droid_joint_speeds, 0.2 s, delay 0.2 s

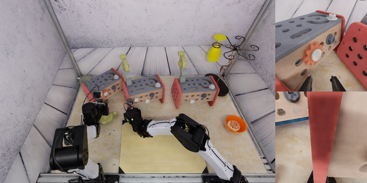R joints 59 141 91 24 36 17, 410 170 52, 89 30 -34, 31 -95 -2, 13. L joints 9 89 26 45 15 3, 410 319 129, 95 -14 -27, -14 -99 2, 28. Camera -125 94 848, 65 2 -76, 1 -100 -2

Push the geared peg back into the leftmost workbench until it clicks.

[0.06, -0.16, -0.32, 0.13, 0.07, 0.04, 1.00, -0.48, 0.10, 0.18, -0.61, -1.53, -0.81, 0.70]
